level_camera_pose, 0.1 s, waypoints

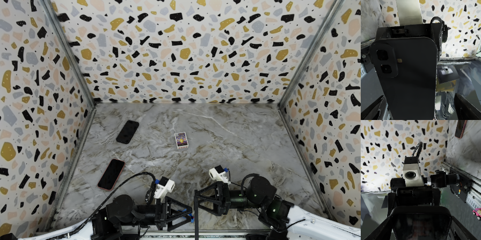R 71 653 227, -100 6 1, 6 100 -5, 74. L 28 638 177, 100 -4 0, -4 -100 -1, 86. Camera 889, 1 76 65, 100 -1 0
R518663307400506501506600495074 L507660294600496500496400499086

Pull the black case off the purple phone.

R517659307400501499501600500049 L507659294600495500495400499087
